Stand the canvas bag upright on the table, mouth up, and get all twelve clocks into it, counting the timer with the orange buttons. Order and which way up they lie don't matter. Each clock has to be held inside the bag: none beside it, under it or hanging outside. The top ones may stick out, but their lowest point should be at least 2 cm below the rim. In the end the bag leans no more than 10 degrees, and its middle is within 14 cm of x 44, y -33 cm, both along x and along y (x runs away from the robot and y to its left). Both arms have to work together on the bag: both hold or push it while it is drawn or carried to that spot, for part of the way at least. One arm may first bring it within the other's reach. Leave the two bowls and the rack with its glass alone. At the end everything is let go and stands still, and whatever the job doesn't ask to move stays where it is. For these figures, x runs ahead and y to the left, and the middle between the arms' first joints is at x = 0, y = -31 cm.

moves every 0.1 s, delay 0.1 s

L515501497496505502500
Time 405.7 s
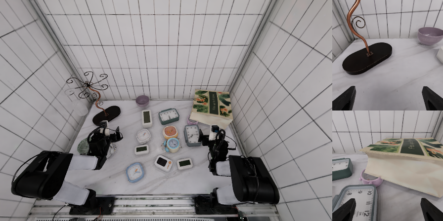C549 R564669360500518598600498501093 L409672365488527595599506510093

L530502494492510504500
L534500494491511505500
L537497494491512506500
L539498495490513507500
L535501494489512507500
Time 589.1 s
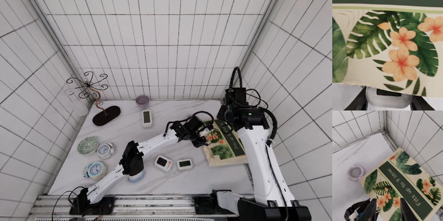C549 R575621349535571561586500450033 L555678345566574514529492405054

L499504499
L499504499
L499503499
L499503499
L499503499
L499503499
L499503499
L499503500
L499503499
L499504499
L499506500
L499506500500500501514
L499506500500500501514
L500503500500501500511
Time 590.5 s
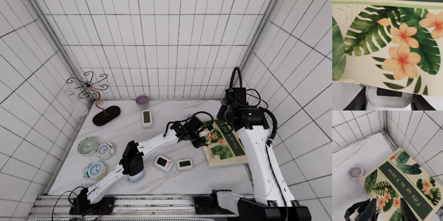C549 R575621349535571561586500450033 L552684342560579510530489405066

L511483507505501493500
L518470511508501488500
L519466512508501487500
L519468512508501488500
L516470511507500489500
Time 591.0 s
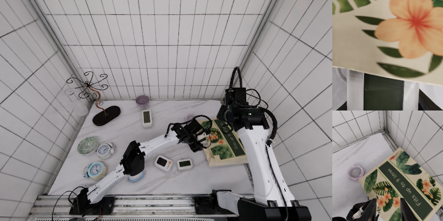C549 R575621349535571561586500450033 L551687342557581509530489405066

L514473509506500490500
L509484506504500493500
L494486501504503493500
L478487496504505493500
L473489495505508490500
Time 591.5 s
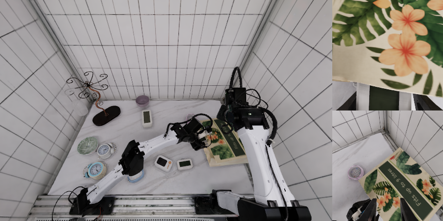C549 R575621349535571561586500450033 L552685342563577511528490405066

L481483504508509484500
L494489513510511479500
L502500513510514479500
L506507511510515480493
L506511509510516480493
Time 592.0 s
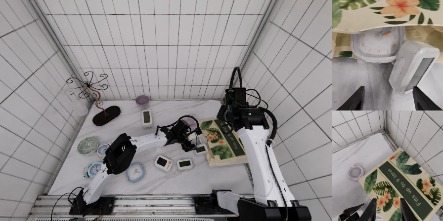C549 R575621349535571561586500450033 L543685343575566507516492402065

L505510505507512486466
L504513501504508492470
L502516497501505498485
L500520495499503501500
L498524495498502503500
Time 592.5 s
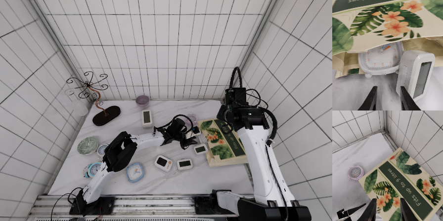C549 R575621349535571561586500450033 L546682346586551504505500400030

L497525496497501503500
L496524496497501504500
L496517497497500503500
L507507499499500499500
L518500500500500496500
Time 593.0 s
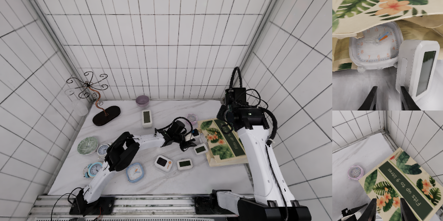C549 R575621349535571561586500450033 L545688345585553502503498400030

L526498502500500494500
L532494502500500493500
L534489500500500491500
L534485500500499491500
L532485501500499490500
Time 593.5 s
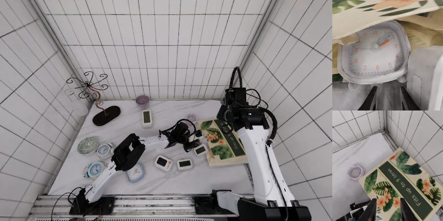C549 R575621349535571561586500450033 L553692345587550501503498400030

L530486502500499490500
L529486502501499490500
L530487499501499491500
L510484495500497498500
L490479492500495505500
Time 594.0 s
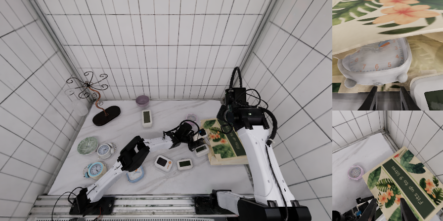C549 R575621349535571561586500450033 L561692348591542502504497400030

L485479493500495506500
L479466497501493507500
L478457503503493506500
L475460504503492507500
L483463506504494505500
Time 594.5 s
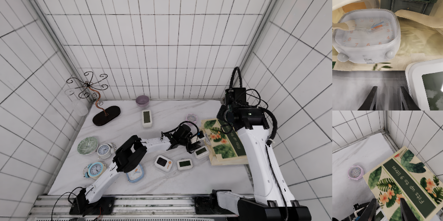C549 R575621349535571561586500450033 L553692343584553504508494401030

L485468506503494505500
L485473506503494505500
L483475505502494505500
L484472506503494504500
L486469508504495502500
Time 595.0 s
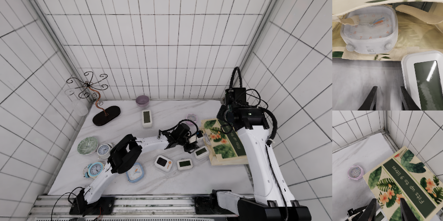C549 R575621349535571561586500450033 L548690342580560506511494401030

L487468508504495502500
L487469509504495502500
L487470509504495502500
L489472508504495501500
L492473508504496500500
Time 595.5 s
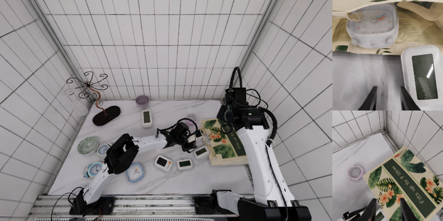C549 R575621349535571561586500450033 L545688342577563507513495401030

L494473508504496499500
L496473508504496498500
L496473508504496498500
L497472509504497498500
L498472508504497497500
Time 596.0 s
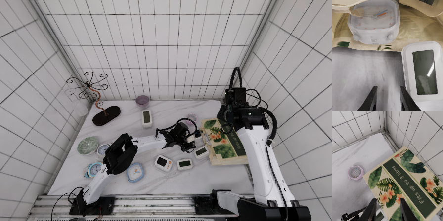C549 R575621349535571561586500450033 L543688342576564509515496401030

L499480506503498498500
L500491504
hold
L501506500
L501505500
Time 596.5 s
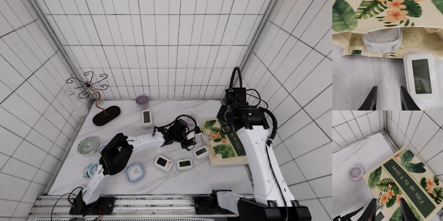C549 R575621349535571561586500450033 L543680344577562513517499401030

L502504500
L502504500
L502503500
L501504500
L501506499
L500507499
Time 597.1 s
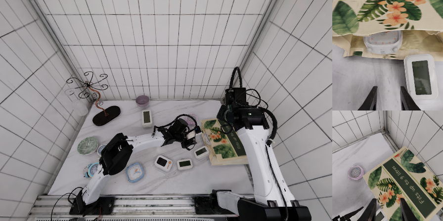C549 R575621349535571561586500450033 L543679344578562513517499401030

L500507499
L500507484493500502540
L501506468488499503540
L501504464487499503524
L502507454484499504500
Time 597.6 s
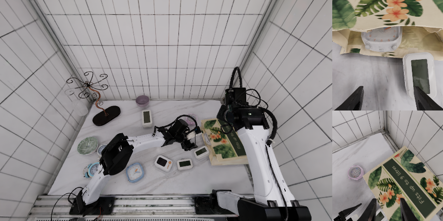C549 R575621349535571561586500450033 L543682341576564510519493402071

L503505450483499503500
L501499462486498502500
L505505477491498500500
L510511491495499498500
L511516496497500498500
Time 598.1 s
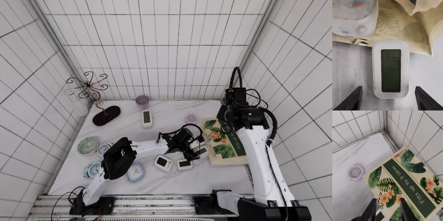C549 R575621349535571561586500450033 L545688329572569502521481404073

L512522498
L509516497
L507505496
L507495496500501497500
L505496495
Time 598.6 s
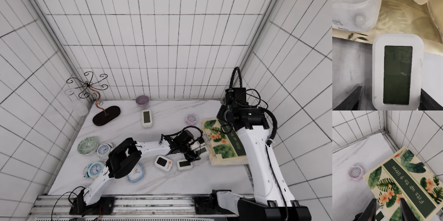C549 R575621349535571561586500450033 L547694330572569502522480404073

L505497495499501498464
L505497495499501498464
L504497495499501498481
L504497496500501498483
L503498496500501498483
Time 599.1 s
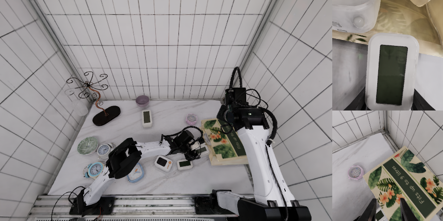C549 R575621349535571561586500450033 L547694329573569502522479405054

L502499498500500499483
hold
L498501501
L498501500
L498501500
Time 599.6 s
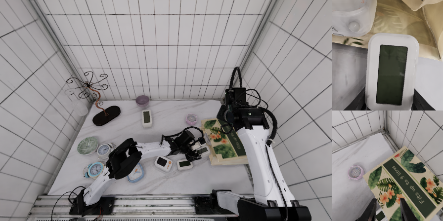C549 R575621349535571561586500450033 L549693329574567501521479404054

L498502500
L491491499
L485480499500500502490
L475478510500498508490
L467476519501496514490
L471477522502496512490
L469477531504495514490
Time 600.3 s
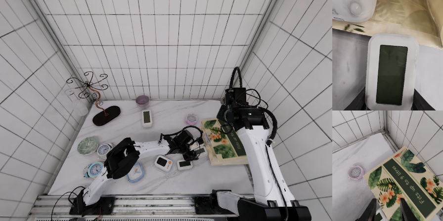C549 R575621349535571561586500450033 L543694329568574500523478405054

L467479534505495517490
L472480528505496515490
L467488530504495518490
L459504528502495523490
L463509523501495522490
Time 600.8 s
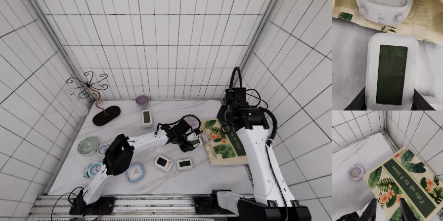C549 R575621349535571561586500450033 L535686342555583507532487406054

L459514525500495524490
L457516523500495525490
L461514521500496522490
L464518514500497519490
L470522507499498515490
